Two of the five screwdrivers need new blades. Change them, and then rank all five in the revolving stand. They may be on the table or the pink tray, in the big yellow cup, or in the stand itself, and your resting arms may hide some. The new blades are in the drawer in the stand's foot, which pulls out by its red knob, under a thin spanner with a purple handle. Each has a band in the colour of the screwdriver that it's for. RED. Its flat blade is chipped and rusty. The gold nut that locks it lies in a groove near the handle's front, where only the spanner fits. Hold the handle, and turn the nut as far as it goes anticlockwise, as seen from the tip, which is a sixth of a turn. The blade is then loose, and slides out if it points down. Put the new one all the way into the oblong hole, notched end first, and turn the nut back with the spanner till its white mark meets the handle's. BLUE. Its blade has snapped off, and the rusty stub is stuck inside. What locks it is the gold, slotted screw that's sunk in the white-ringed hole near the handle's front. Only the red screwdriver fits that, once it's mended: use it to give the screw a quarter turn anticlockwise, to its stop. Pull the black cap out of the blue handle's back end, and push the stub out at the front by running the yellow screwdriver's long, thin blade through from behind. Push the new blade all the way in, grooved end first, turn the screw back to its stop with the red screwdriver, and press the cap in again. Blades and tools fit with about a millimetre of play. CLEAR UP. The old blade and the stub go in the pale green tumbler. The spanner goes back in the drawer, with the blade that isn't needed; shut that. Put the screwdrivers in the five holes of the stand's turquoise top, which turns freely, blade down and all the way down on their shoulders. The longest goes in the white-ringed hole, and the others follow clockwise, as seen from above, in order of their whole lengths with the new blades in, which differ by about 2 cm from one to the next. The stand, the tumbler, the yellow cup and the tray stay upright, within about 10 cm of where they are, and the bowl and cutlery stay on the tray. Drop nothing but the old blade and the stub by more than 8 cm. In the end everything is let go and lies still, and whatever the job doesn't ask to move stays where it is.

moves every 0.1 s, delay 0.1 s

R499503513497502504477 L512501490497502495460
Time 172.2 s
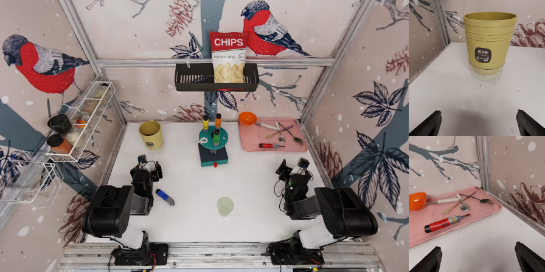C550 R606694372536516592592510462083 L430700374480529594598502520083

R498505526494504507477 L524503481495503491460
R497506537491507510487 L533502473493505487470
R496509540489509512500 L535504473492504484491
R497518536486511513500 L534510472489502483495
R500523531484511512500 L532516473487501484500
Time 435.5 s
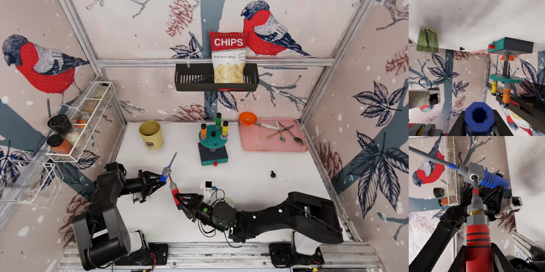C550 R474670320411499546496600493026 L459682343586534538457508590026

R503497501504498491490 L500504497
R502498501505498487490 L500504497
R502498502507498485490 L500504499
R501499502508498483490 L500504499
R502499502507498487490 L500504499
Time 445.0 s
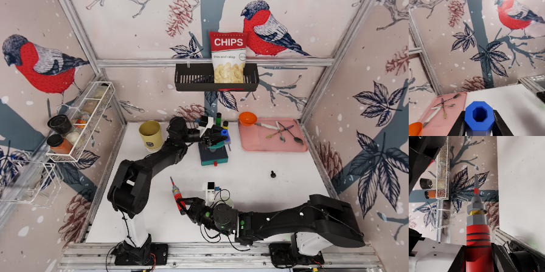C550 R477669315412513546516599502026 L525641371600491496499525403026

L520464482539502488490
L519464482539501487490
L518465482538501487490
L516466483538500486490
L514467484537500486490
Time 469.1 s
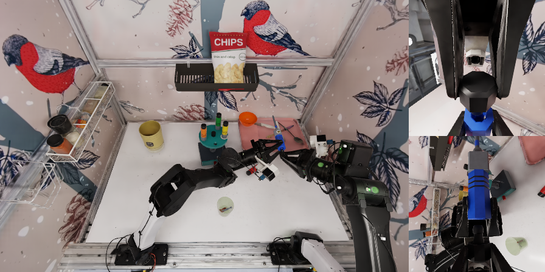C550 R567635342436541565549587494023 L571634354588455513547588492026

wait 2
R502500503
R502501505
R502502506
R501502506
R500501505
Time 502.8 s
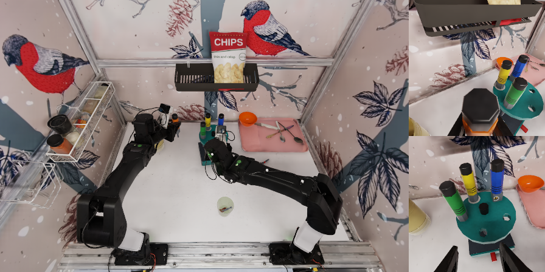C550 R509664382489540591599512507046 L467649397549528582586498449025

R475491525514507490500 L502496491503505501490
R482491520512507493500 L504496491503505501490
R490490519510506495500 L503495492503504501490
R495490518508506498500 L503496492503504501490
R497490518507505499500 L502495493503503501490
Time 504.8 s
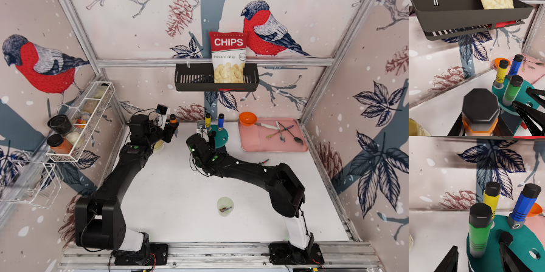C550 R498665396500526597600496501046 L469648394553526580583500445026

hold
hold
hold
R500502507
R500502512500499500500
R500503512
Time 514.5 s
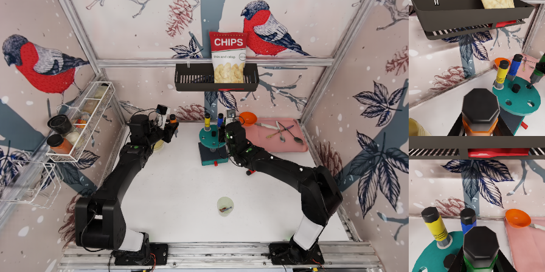C550 R525658403489525596599501511026 L468648395553526581583500445026

R497515503
R497513503
R497513503
R497513503
R498514503
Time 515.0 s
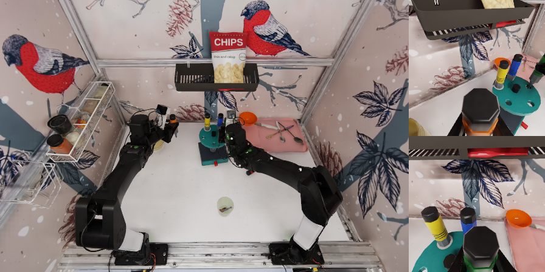C550 R525658403489524596599501511026 L468648395553526581583500445026

R498514503
R498513503
R498509502
R499503501
hold
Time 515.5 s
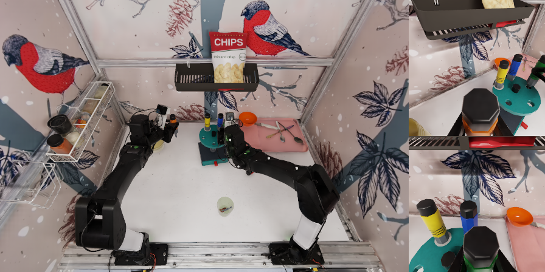C550 R524662403489525596599500512026 L468648395553526581583500445026

R500498500
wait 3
R499503498
R498506497
R498509497
R499509498
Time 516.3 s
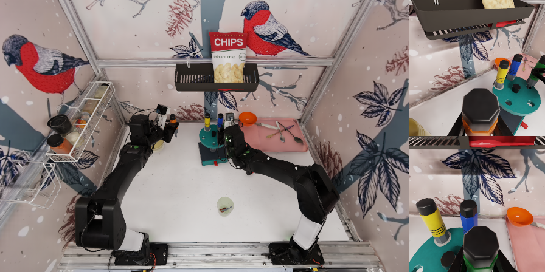C550 R524663403489525596599500512026 L468648395553526581583500445026

R500507500
R499508500
R499510500
R500510500
R500508500
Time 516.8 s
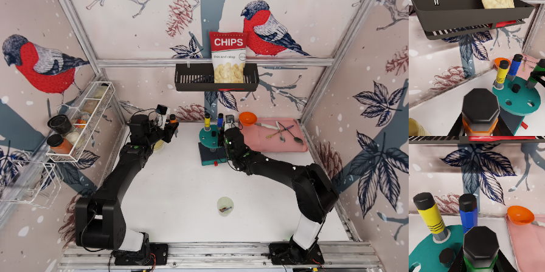C550 R524666403488524596599500512026 L468648395553526581583500445026

R500505500
R500503500
R500502500
R500503500
R500503500
R500503500
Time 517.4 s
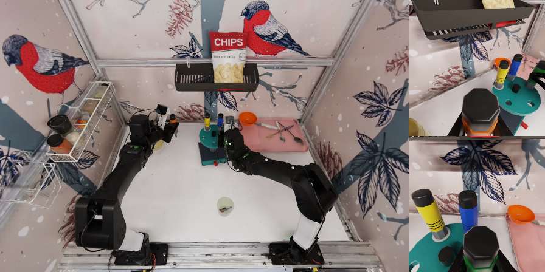C550 R524666403488524596599500512026 L468648395553526581583500445026

hold
hold
hold
R500500500500501500540
R500500500500501500540
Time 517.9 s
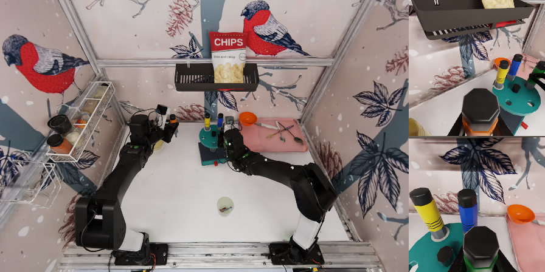C550 R525667403489524596599500511032 L468648395553526581583500445026

R500500499499500500533
hold
R498501499
R498501499
R498501499
hold
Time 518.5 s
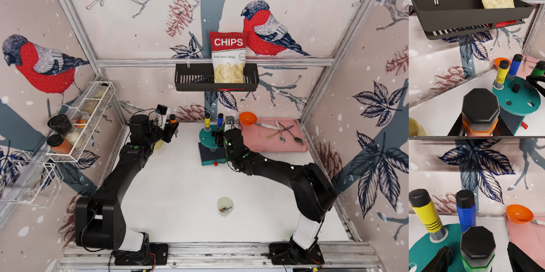C550 R525667403490524596599500510065 L468648395553526581583500445026

hold
R500497492
R500494483
R502491476
R506487471
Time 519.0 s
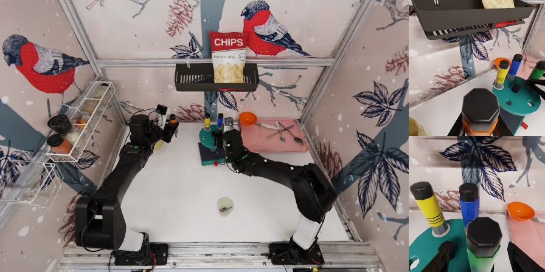C550 R523669400488527595599499513065 L468648395553526581583500445026

R511481466
R514479460502502500500
R513484470
R516493482500498495479 L515500503
R520502492497495490479 L529499506
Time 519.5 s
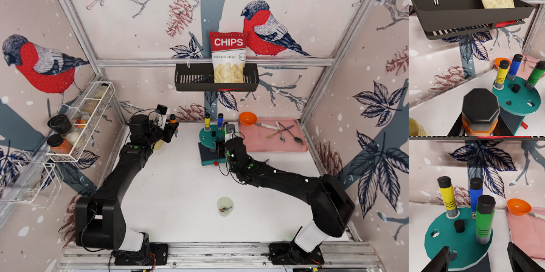C550 R524663388485526595599499515056 L468648395553526581584500445026

R519509494496494488488 L530499506
R518508495496490486500 L536493509
R515508495495487484500 L535486512504498498490
R512506496496488487500 L526482512505497498490
R512507496496487486500 L531483511504498498490
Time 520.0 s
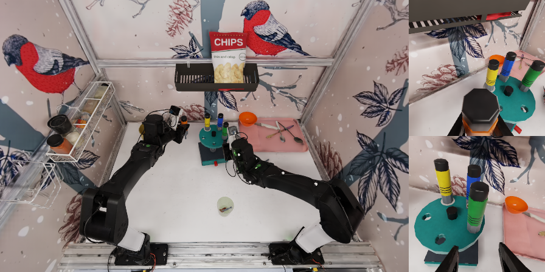C550 R530668386481535592596486526045 L483652396555530578582499443025

R512510495495485484500 L532483513504497498490
R511508495496487487500 L526482512504497498490
R512508494496486486500 L532486511504498497490
R511510493495484484500 L533488512504497497490
R510507494496487487500 L527486511504497497490
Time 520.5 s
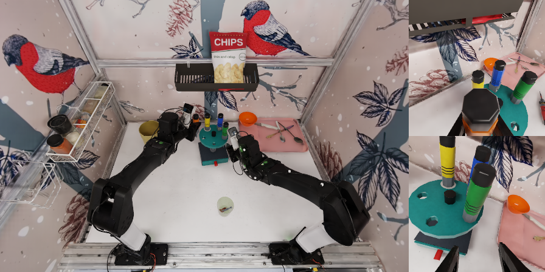C550 R533672386473545585587473541045 L494652400554530579583499444026

R512508494496486486500 L520494508504498497490
R512507494496484485500 L508501506504497497490
R514506494495482483500 L504499505505497497490
R514505494495481482500 L502500504503498498490
R512503495495480482500 L502498503502499498490
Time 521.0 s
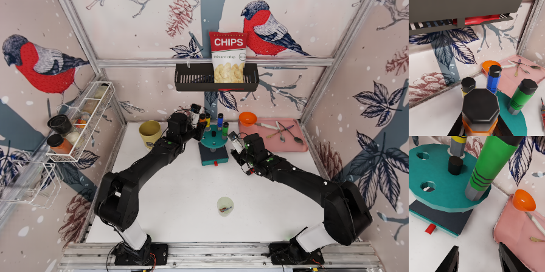C550 R538679385471558576575464556045 L499654401553528580583500444026

R512505495495479481500 L503495502502499498490
R513510495494479480500 L503495502502499498490
R514516494492479480500 L503495502
R514520493491479479500 L503496501
R515520492490479479500 L503497500
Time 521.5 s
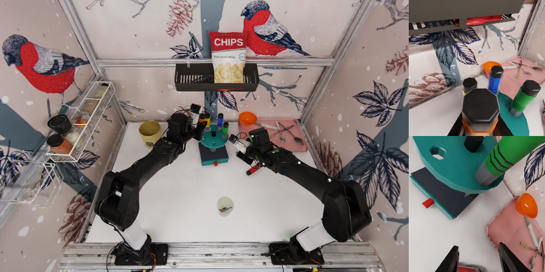C550 R543683384470571563548454574045 L499653402553527581584499445026

R515519492491478480500 L502498500
R515518492491478480500
R516519492491479480500
R516519491490479480500
R517519491490479480500
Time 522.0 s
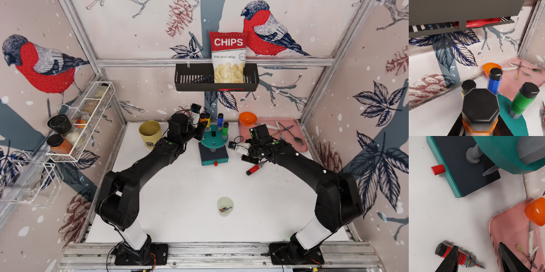C550 R548689383476584549518454587045 L500653402553526581584499445026

R519518491490480480500
R520518491490480480500
R522518491490480479500
R523519491490480478500
R524519491489481478500
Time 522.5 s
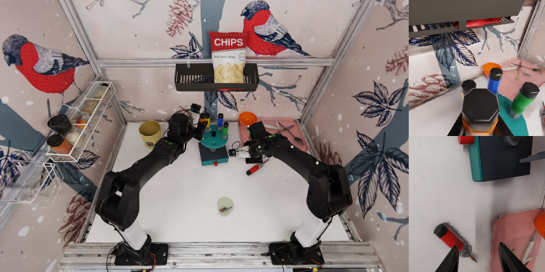C550 R552695382484592537491462592045 L500653402553526581584499445026

R523519490489481478500
R523518490489480478500
R524517489489480478500
R524517490489480478500
R524516490489481478500
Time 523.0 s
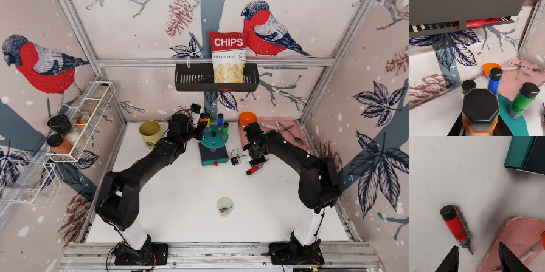C550 R558702381502597525460478589045 L500653402553526581584499445026

R524516490489481478500
R519511491491486483500
R515511491493489487500
R511510492494492491500
R509512493495494493500
